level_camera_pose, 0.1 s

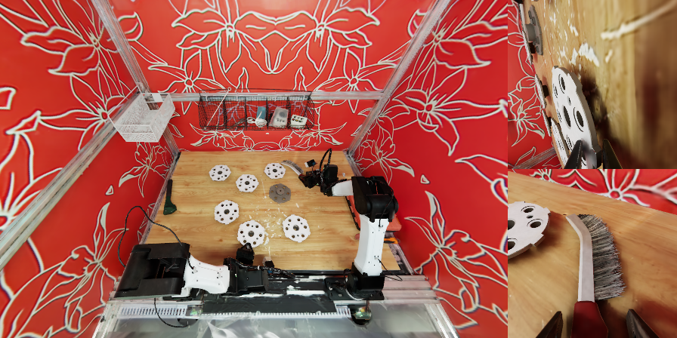R 288 772 598, -46 51 72, 85 1 53, 57. L -30 762 203, 16 56 81, -12 83 -55, 14. Camera 791, -1 76 64, 100 1 0
R572693399454551572585501553057 L493691301516556581488583445014

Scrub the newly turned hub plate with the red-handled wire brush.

R572693399454551572585501553052 L493691301516557581487582445011
